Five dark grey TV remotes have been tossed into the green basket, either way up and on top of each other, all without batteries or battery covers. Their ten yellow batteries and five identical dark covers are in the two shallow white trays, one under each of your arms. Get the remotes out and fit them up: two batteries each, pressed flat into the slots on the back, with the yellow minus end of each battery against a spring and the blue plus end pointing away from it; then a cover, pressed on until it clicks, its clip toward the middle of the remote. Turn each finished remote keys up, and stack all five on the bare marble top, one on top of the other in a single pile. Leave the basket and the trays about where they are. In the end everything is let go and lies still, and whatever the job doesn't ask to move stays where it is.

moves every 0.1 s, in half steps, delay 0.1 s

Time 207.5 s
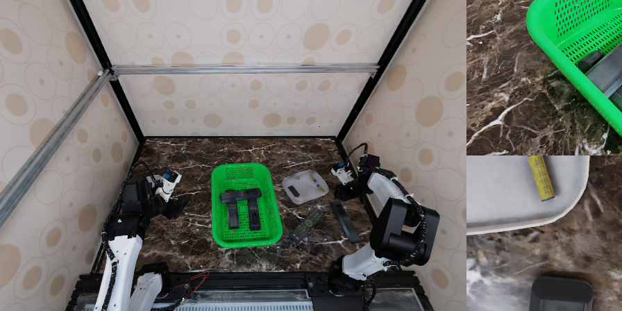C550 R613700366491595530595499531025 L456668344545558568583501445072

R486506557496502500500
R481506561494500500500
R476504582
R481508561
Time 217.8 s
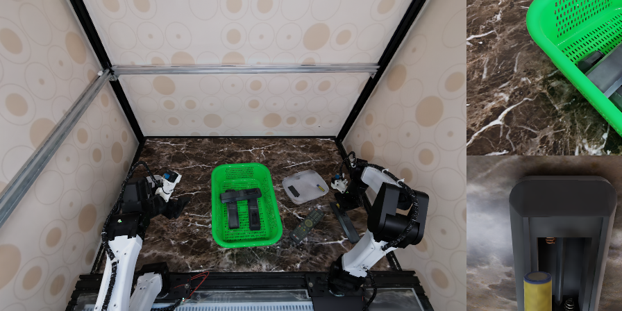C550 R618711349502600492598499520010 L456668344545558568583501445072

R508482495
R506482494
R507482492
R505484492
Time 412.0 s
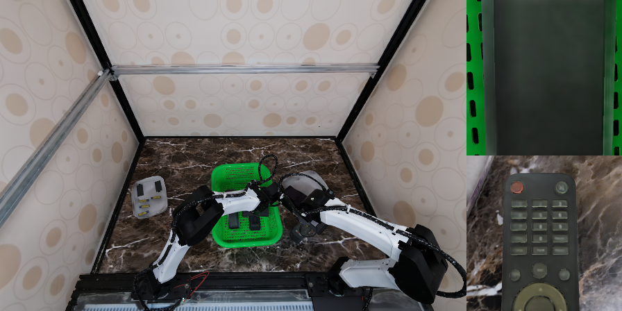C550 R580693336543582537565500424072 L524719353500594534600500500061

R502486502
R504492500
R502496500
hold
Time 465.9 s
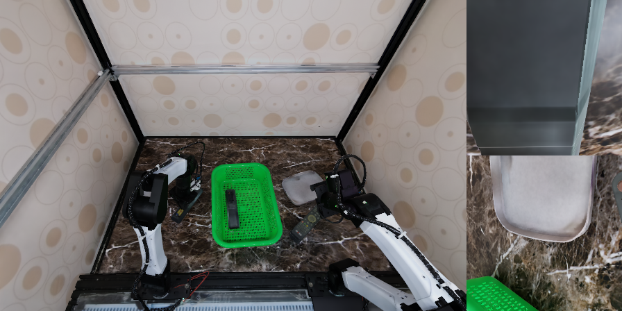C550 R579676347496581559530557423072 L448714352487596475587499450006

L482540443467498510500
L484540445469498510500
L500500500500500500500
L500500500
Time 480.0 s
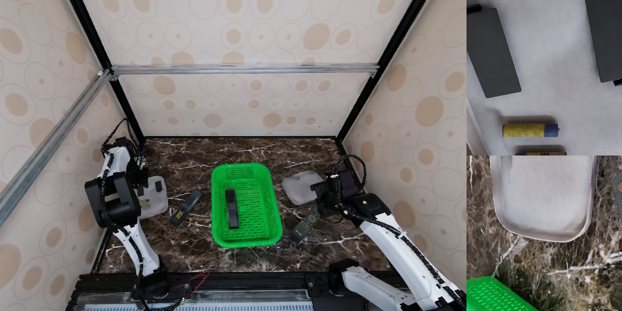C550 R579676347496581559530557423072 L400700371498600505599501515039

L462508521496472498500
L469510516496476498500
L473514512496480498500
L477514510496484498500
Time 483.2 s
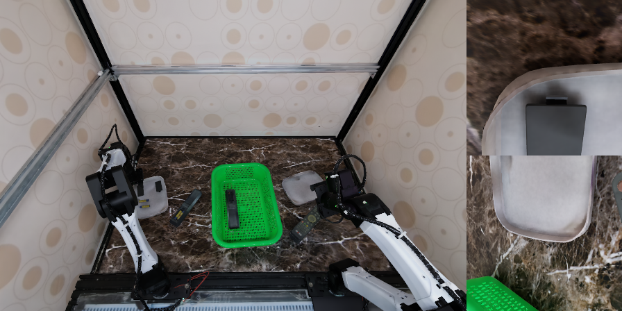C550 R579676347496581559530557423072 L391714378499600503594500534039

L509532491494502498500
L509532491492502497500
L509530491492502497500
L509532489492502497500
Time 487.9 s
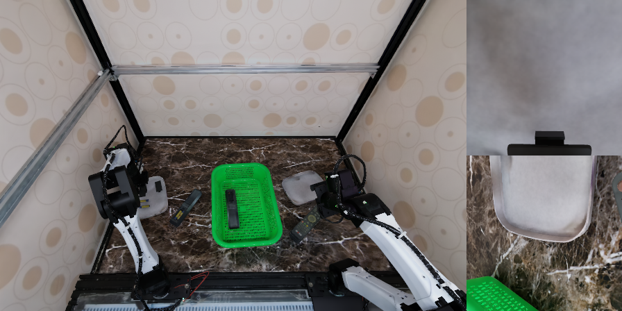C550 R579676347496581559530557423072 L403711369502600494598499518027

L565454467512536507500
L562454472516536507500
L560456474516536507500
L562454474518536507500
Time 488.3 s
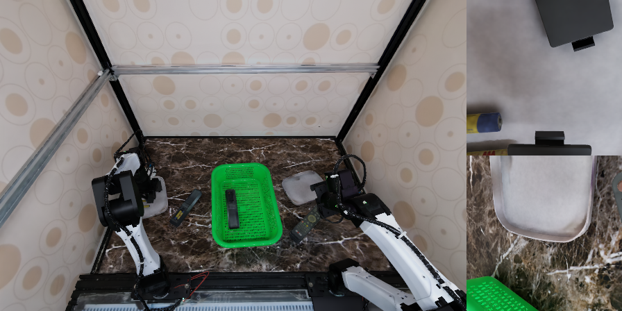C550 R579676347496581559530557423072 L415709360502600492600498499027

L562456474518536507500
L560460474516534505500
L562460472516536505500
L564462471516536505500
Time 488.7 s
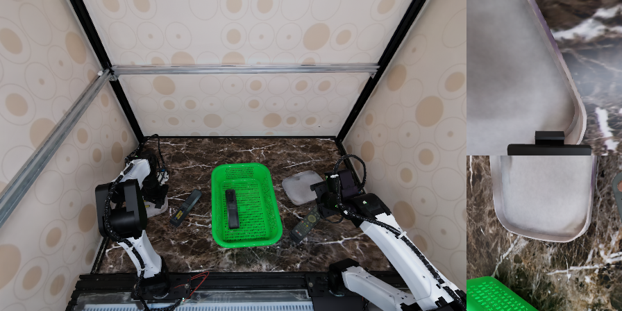C550 R579676347496581559530557423072 L425708354500600493598499480027

L562464470514534503500
L558468474514532503500
L548474479514526503500
L542480479514522503500
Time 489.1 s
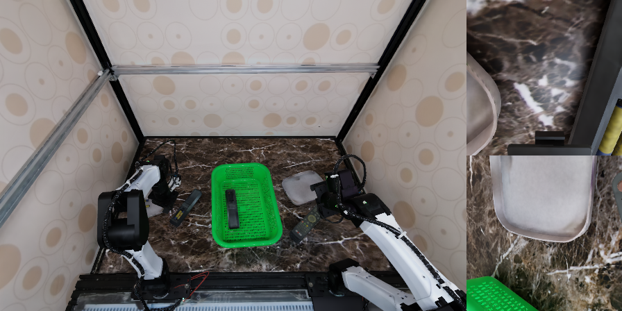C550 R579676347496581559530557423072 L436707348498600494593499463027

L533480486514518501500
L525482494514514501500
L518484501514510501500
L514488501514508501500
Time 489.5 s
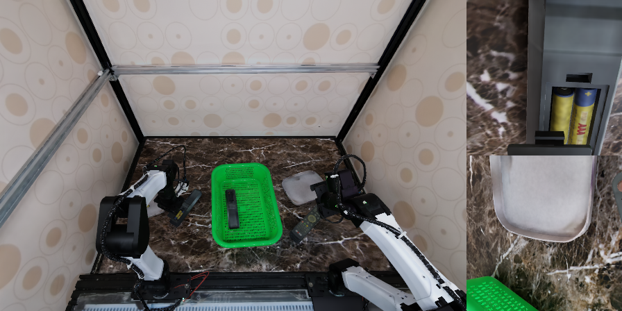C550 R579676347496581559530557423072 L440708345498600494589499455027

L514486503514506501500
L512484505514506501500
L507484509516504501500
L503488510516502501500
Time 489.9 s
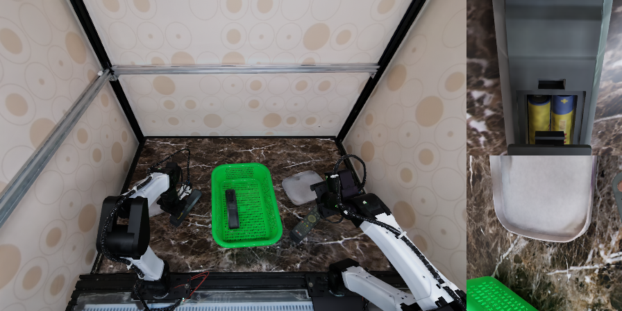C550 R579676347496581559530557423072 L442710343497600494588500452027

L501488510514500499500
L503482512514500499500
L503478512514500499500
L501478510512500501500
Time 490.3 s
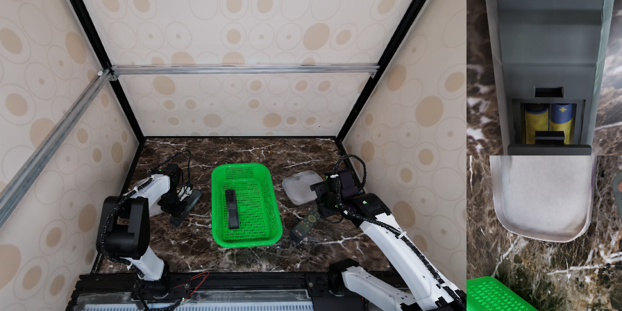C550 R579676347496581559530557423072 L442712343497600495587500452027

L501478508512500501500
L501478508512500501500
L501480508510500499500
L502486506508500501500
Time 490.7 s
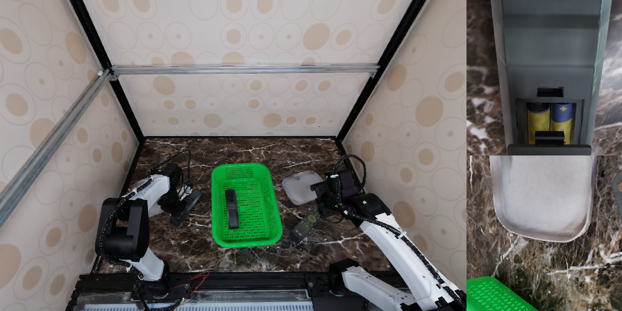C550 R579676347496581559530557423072 L442710344497600499587502451027

L500494502
hold
hold
hold
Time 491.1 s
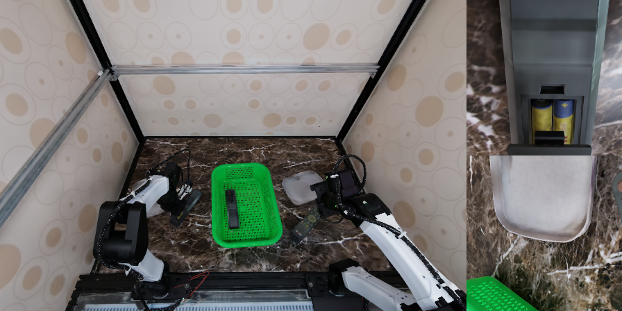C550 R579676347496581559530557423072 L442709345497600500587503451027

hold
L500508500496500500500
L500516500494498500500
L500518498494498500500
L500522498492498499500
L500526498490498499500
L500530498490498499500
L500528498490498499500
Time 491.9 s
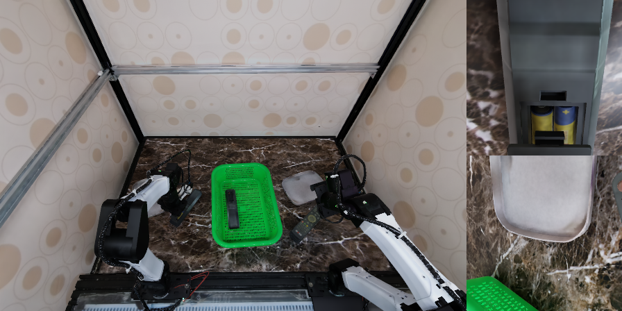C550 R579676347496581559530557423072 L442711345497600498587502451027

L500526498490498499500
L500526498490498499500
L498524498492498499500
L498520498492498499500
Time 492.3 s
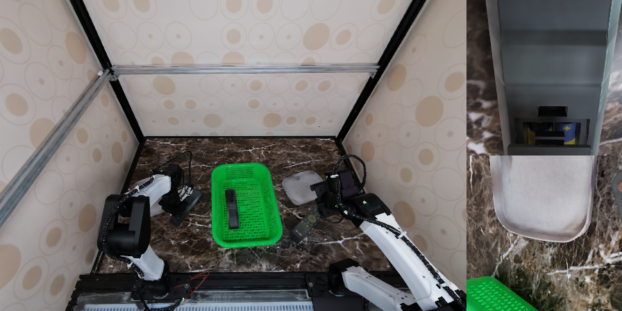C550 R579676347496581559530557423072 L442714345496600496587501451027

L498514498494500500500
L500514496494500500500
L500512496
L498512496
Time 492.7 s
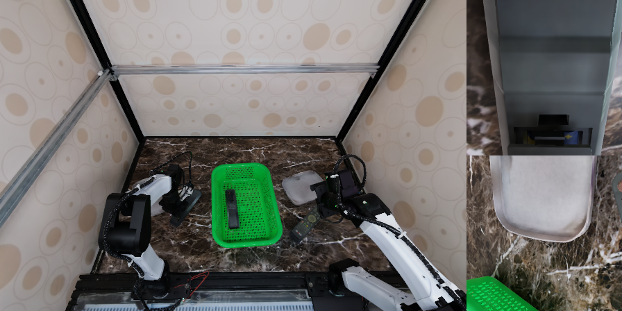C550 R579676347496581559530557423072 L442714345496600495587501451027

L498512496494498500500
L498510496
L500506498
hold
hold
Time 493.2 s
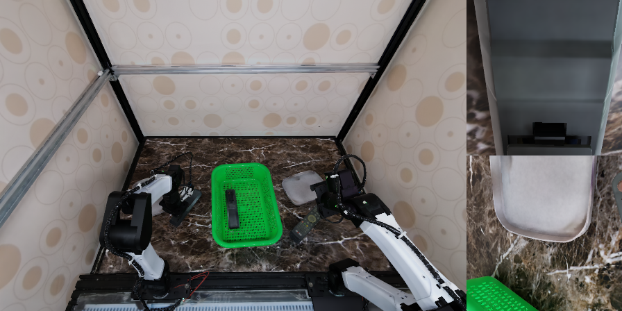C550 R579676347496581559530557423072 L442715345496600494587500451027

hold
hold
hold
hold
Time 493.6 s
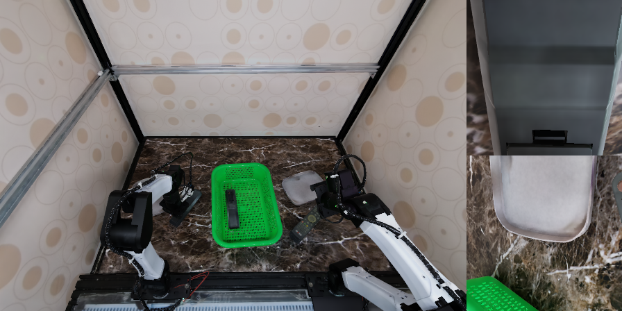C550 R579676347496581559530557423072 L442716344496600493587500451027

hold
L500498500500500500514
L500498500500500500510
L500498500500500500506
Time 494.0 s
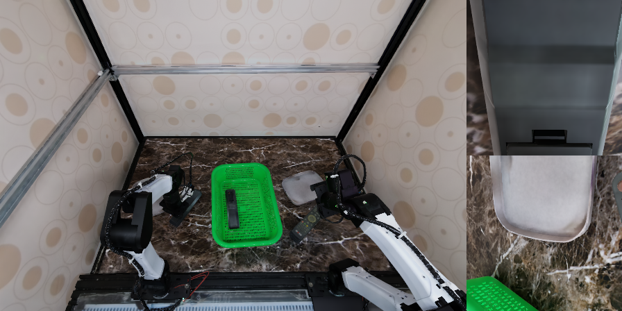C550 R579676347496581559530557423072 L442716344496600493587500451038

hold
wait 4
L502484506506500498500
L503470512510500499500
L508460523520500495500
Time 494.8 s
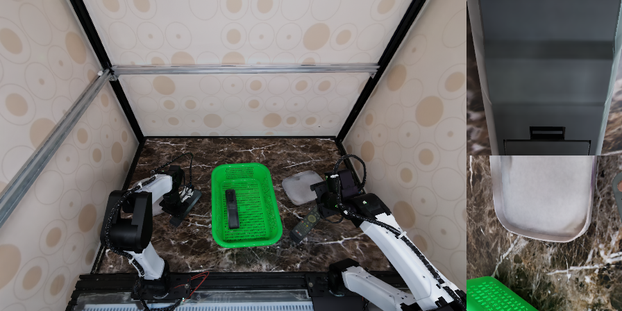C550 R579676347496581559530557423072 L442715344496600492587500451038

L514452533531500492500
L512462529527500492500
L511478521519500493500
L507500511508500497500
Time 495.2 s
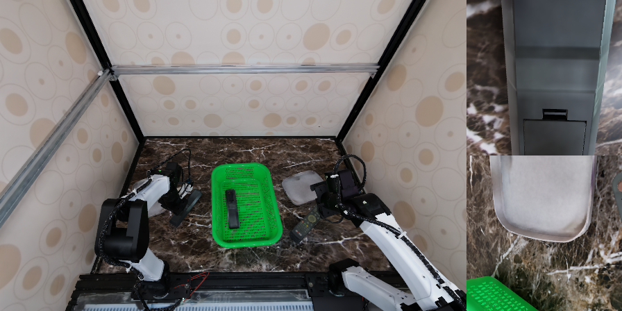C550 R579676347496581559530557423072 L443710347498600503587503451038

L505510508502500498500
L504516506500500498471
L504524504496500498471
L504528504496500498485
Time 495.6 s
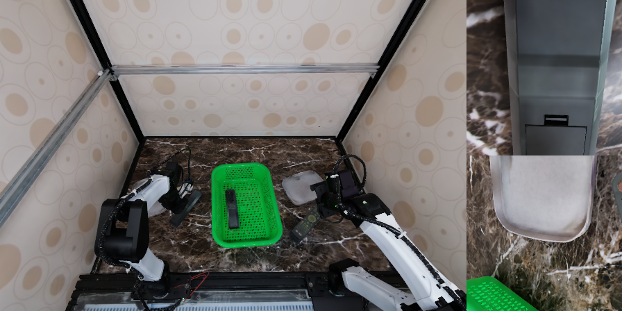C550 R579676347496581559530557423072 L443711348499600503587502451008

L504528506496500498500
L504524506
L504522506498500498500
L504518504
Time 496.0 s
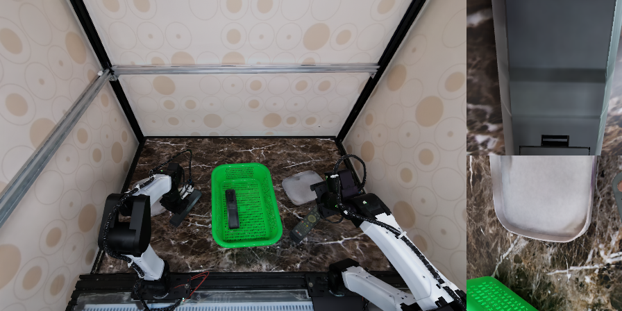C550 R579676347496581559530557423072 L444714348499600500587501451008

L504516502
L502518498498500498500
L502522494494500500500
L501526490492500499500
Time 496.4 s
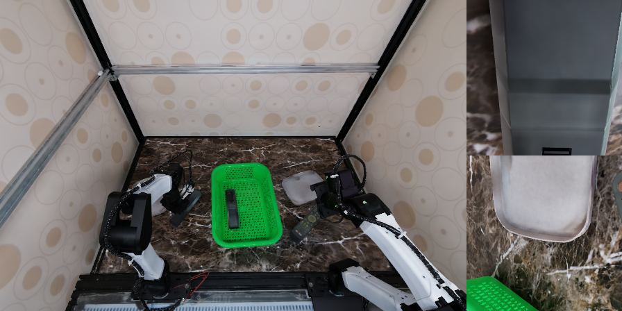C550 R579676347496581559530557423072 L444715348499600498587500451008

L501526488492500499500
L499530486490500499500
L499534482488500499500
L499534480486500499500
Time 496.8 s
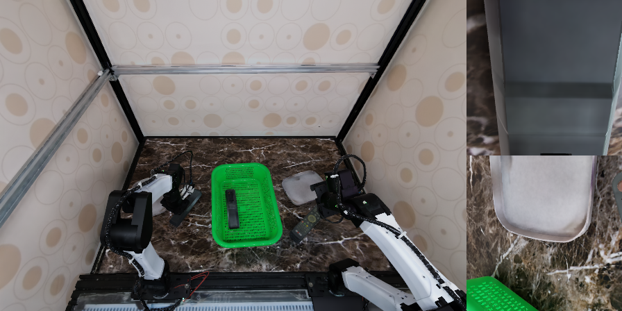C550 R579676347496581559530557423072 L444716348499600498587500451008

L499534480488500499500
L499534482488500499500
L499534482488500499500
L499534482488500499500
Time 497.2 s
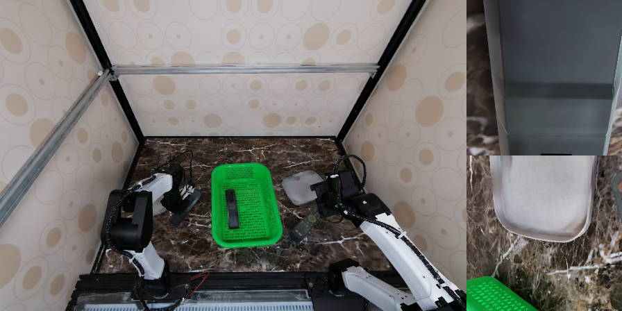C550 R579676347496581559530557423072 L444716348499600497587500451008

L499534482490500499500
L499534482490500499500
L499534480490500499500
L499534482490500499500
L499520486494500500500
L499506490496500500500
L500492496498500498500
L500478500502500498500
L500466500
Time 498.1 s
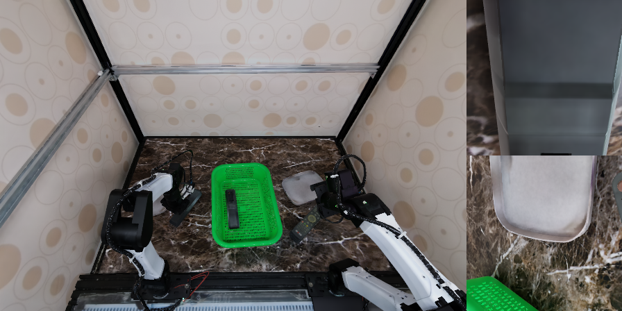C550 R579676347496581559530557423072 L444715347498600496587499451008

L500454502
L501458508508500499540
L505470510510500499540
L509486513512500497540
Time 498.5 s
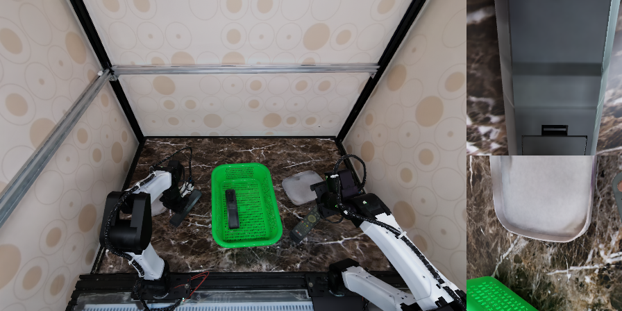C550 R579676347496581559530557423072 L444711348499600497587500451047

L513492519514500497530
L512492521516500497521
L514494521518500497507
L513506515514500497500
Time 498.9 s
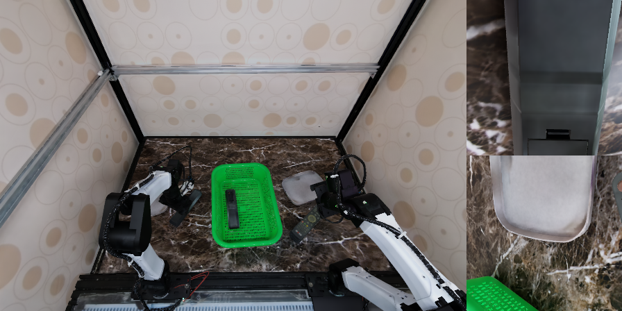C550 R579676347496581559530557423072 L444710350499600501587502451076

L509518509510500499500
L506530506504500498500
L506536506
L504540506500500498500
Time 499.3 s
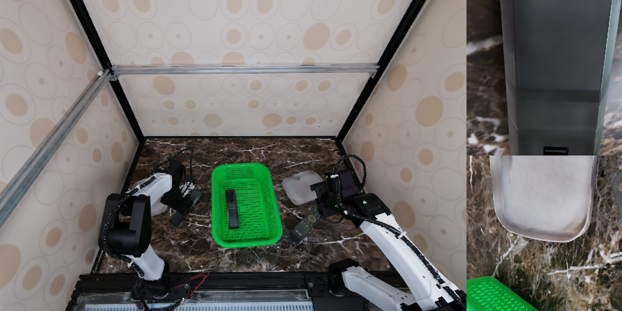C550 R579676347496581559530557423072 L445713351499600504587503451076

L504538502
L504532502498500498500
L504528504498500498500
L504528502
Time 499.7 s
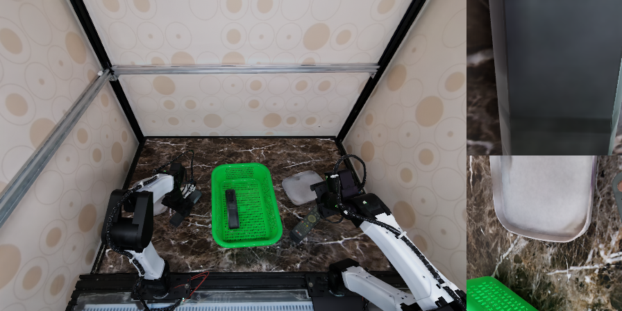C550 R579676347496581559530557423072 L445717351499600502587502451076

L504528502496500500500
L504522502
L504520500
L504516502
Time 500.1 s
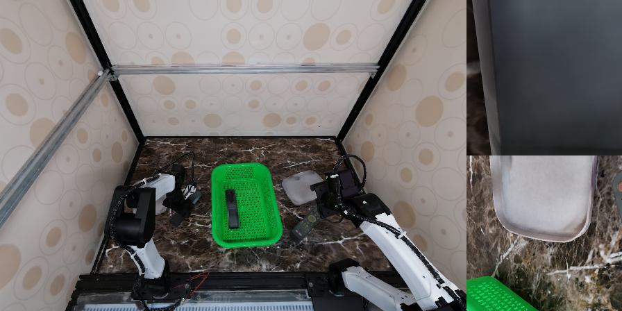C550 R579676347496581559530557423072 L445720350499600499587501451076

L504514504
L504512502
L504512500
L502510498
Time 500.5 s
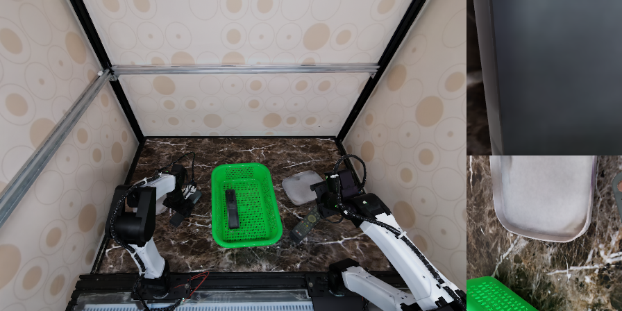C550 R579676347496581559530557423072 L445720351499600500587501451076

L504510498
L504510498
L502510496
L502508496
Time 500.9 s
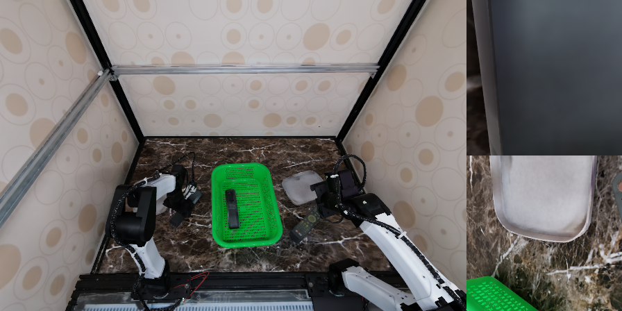C550 R579676347496581559530557423072 L445721351499600500587501451076

L502504498
hold
hold
L502502500498500500460
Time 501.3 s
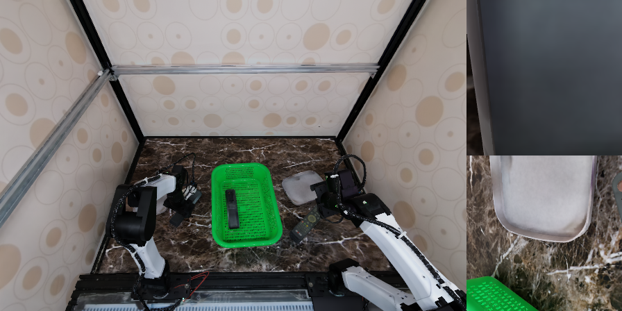C550 R579676347496581559530557423072 L445721351499600500587501451076

L502502500498500500460
L500502500500500500460
L496500502500500502460
L496502502500500502460
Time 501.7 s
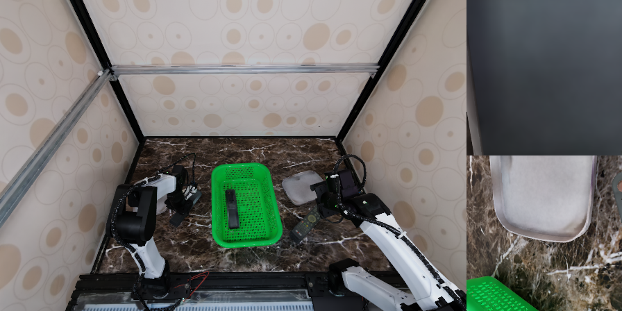C550 R579676347496581559530557423072 L446721351500600500587500451047

L496502502500500502460
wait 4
L498488500
L498476502
L498468500
L498458500
L500438504504498498490
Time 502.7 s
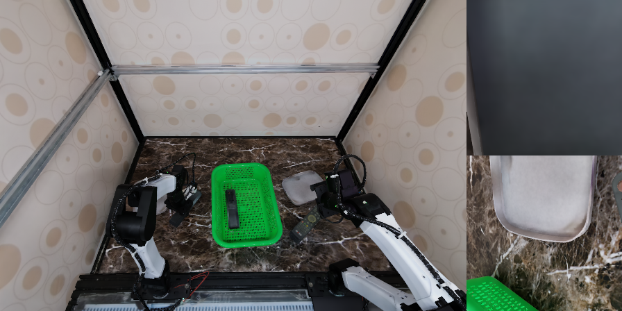C550 R579676347496581559530557423072 L446720350500600498587499451047

L502418506508498495490
L502398506517490489490
L502386506523484484490
L504388502526476476490
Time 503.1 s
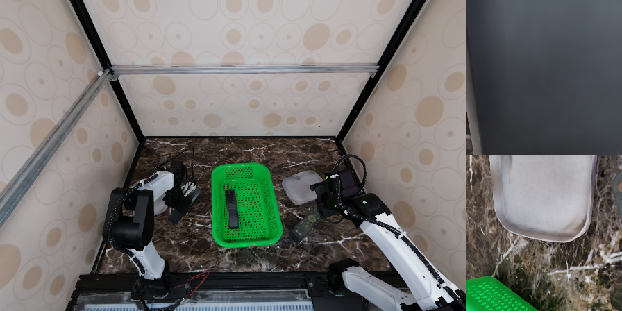C550 R579676347496581559530557423072 L446711351501600502588500453047

L506394500528472468490
L510400501527470464490
L514402503527472460490
L516404501525474456490
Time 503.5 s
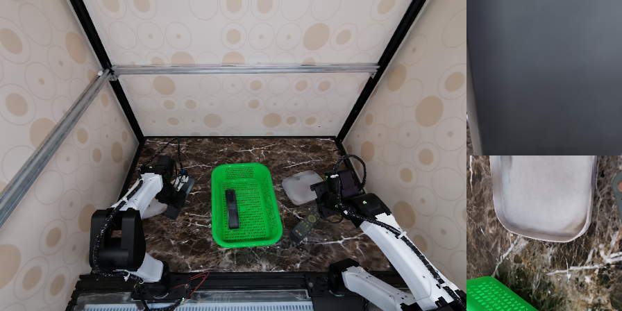C550 R579676347496581559530557423072 L445698351513598515594493467047

L518402503527476454490
L528402506528478452490
L540404507528480450490
R494498500504498502500 L558412504526482446490
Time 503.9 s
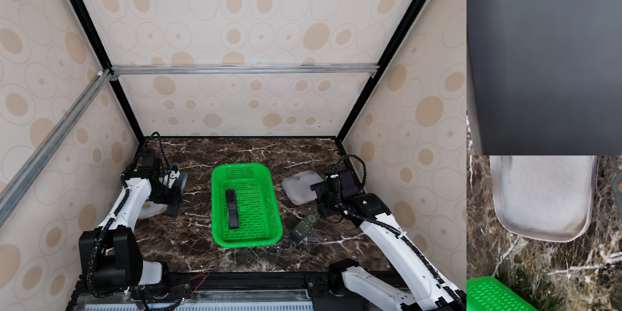C550 R579676347496581559530557423072 L446689350528592526595477479047

R488496499506496504500 L570420503526482444490
R474492500513492511500 L582432498522484441490
R462488499519488517500 L590440497520486439490
R444484500524482526500 L594442501519488439490
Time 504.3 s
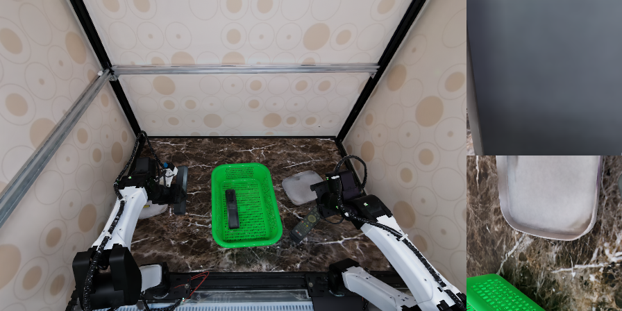C550 R578675346492578562530561427072 L455683348545582535589456488047

R434476503528478530500 L596438503519490437490
R425472505532474534500 L594432505519494437490
R421470506534472535500 L594428507519496437490
R419466506535470537500 L594426507517500437490
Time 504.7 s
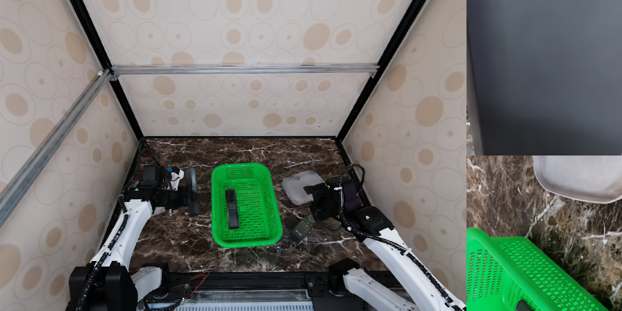C550 R569674345475567570529574439072 L468681346562568539575435494047

R419462506535468537500 L594424505515504439490
R417456508537468537500 L592422505513508439490
R417454506537466537500 L590418503513510439490
R415450506539466537500 L588416500512514441490
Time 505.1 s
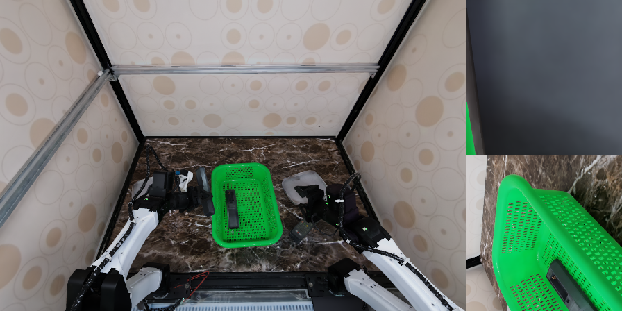C550 R558672345456552573525585454072 L482679345577551537556418497047

R417446504539464537500 L588412498512516441490
R416442502541464537500 L588410496512520443490
R418438500541462537500 L587414496510522445490
R418436496543462537500 L585414494508526448490
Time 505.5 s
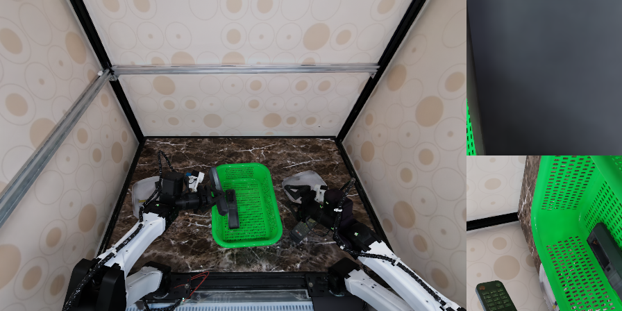C550 R548668346438533572518594472072 L495675344589534531536407499047

R418436496543460537500 L583412490508528448490
R418438494542462535500 L583410488509530453490
R420432494542464533500 L580410482509532453490
R424432498540470529500 L570410481511532459490
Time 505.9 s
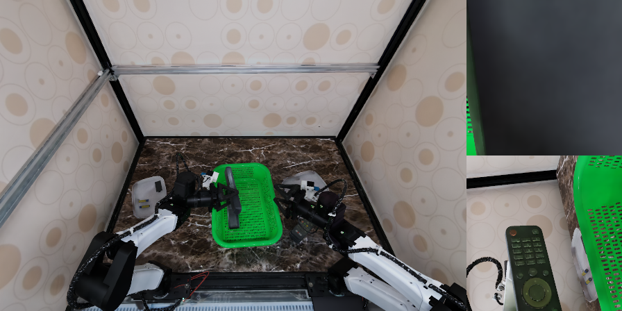C550 R536667347424518563510598485072 L508672344597518518518402505047

R429434505536474527500 L561408482513530461490
R435440513528482522500 L543408487516524467490
R436444521523488518500 L531408490522520472490
R453436515521492518500 L517414493524514478490
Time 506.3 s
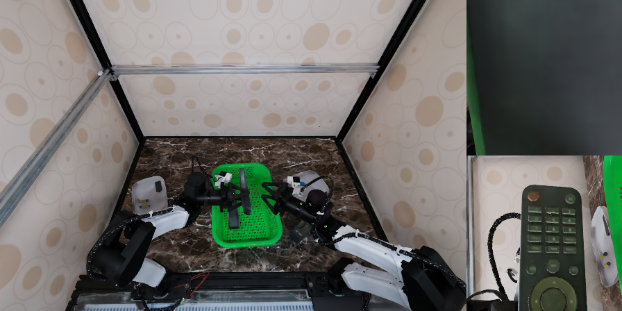C550 R526667349418509556506600492072 L516669342599508507507401511047

R458436519519496515500 L509426493525510482490
R466446520517498513500 L505438492523508486490
R462458523513500511500 L503444492523506488490
R473464516511500509500 L503448492523506488490
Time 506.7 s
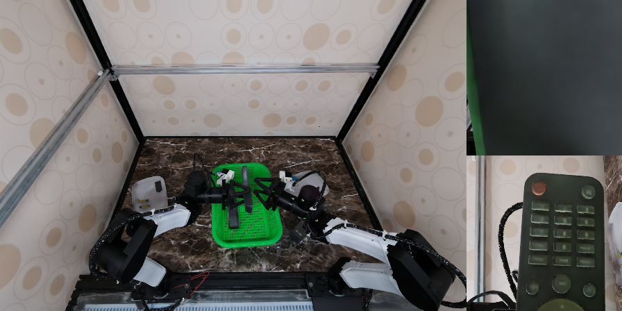C550 R520663352417504555503600496072 L517666342600505506505401510047

R477466512509500509500 L502448494523506488490
R479464512509500509500 L502452494521506489490
R477466514509500509500 L502462496517504491490
R477470512509500509500 L500476496510502495490
